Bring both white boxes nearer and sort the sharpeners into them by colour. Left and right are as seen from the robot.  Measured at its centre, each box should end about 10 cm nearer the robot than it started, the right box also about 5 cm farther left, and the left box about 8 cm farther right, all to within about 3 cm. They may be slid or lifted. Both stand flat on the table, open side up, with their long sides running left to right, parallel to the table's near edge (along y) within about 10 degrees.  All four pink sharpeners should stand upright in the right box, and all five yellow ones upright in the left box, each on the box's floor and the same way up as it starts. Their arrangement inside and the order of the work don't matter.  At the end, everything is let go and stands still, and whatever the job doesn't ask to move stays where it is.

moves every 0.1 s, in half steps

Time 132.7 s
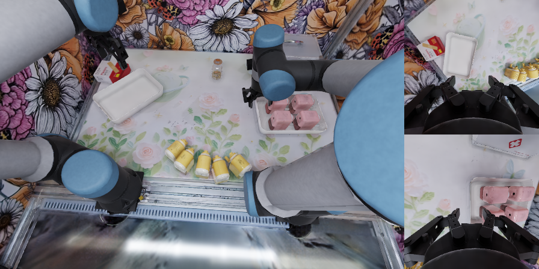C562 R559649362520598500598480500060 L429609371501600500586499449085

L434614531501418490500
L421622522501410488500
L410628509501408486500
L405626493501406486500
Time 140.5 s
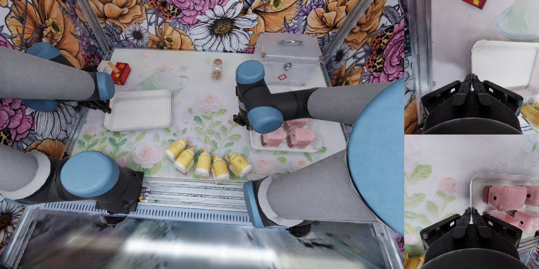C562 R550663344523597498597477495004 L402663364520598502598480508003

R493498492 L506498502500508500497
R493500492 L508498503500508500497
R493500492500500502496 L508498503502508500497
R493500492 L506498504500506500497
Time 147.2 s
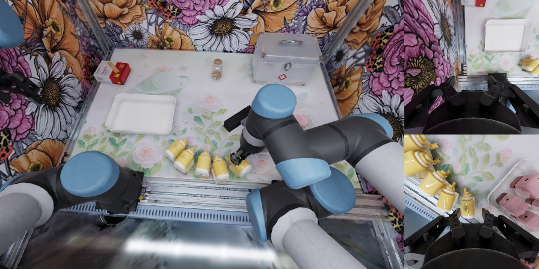C562 R536646305501600500580499560056 L382602328500600500600500493085

R494504478500486504500
R498502494
hold
hold
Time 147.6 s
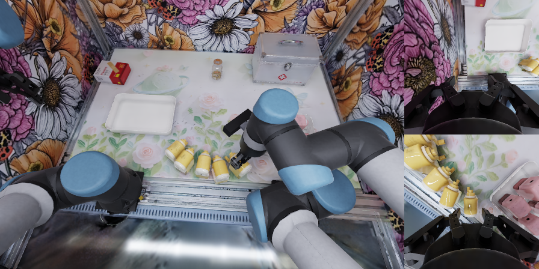C562 R536646303500600500578500563056 L382602328500600500600500493085

hold
R500510498
R500518498
R500522498
R500520500
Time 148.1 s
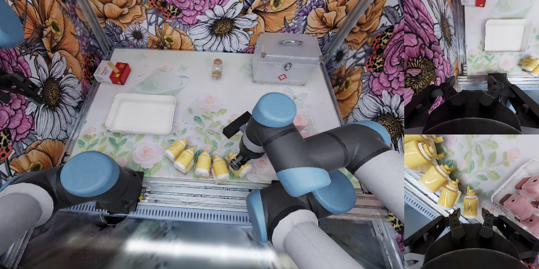C562 R536649303500600500578500563056 L382602328500600500600500493085

R500520500500502500500
R500518500
R500516498
R500514498
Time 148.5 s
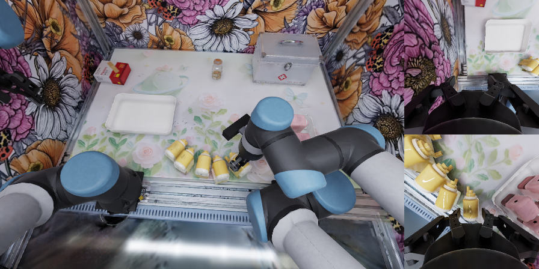C562 R536652303500600500578500562056 L382602328500600500600500493085

R500514498
R498514500
R498512500
R500510500
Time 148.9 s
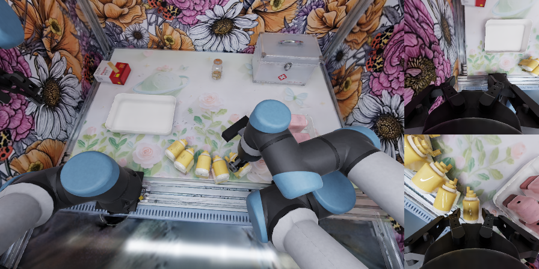C562 R536654303500600500578500562056 L382602328500600500600500493085

R500508498
R500508498498502500500
R500508498
R500508500
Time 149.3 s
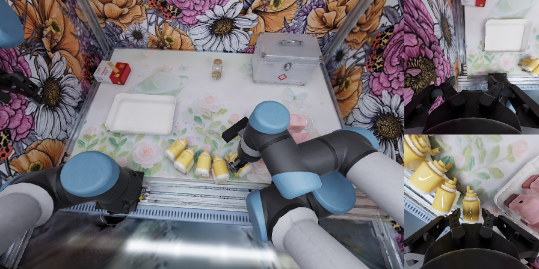C562 R536655303500600500579500562056 L382602328500600500600500493085

R500508500
R500506500
R500506500
R500506500
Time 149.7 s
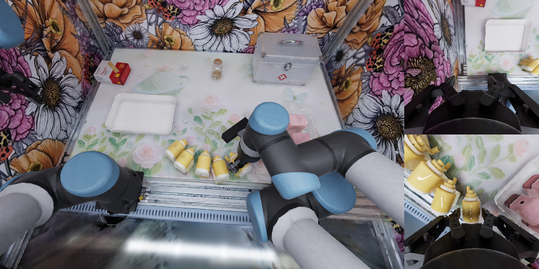C562 R536656303500600500579500562056 L382602328500600500600500493085

R500508500
R500506500
R500506500
R500506498
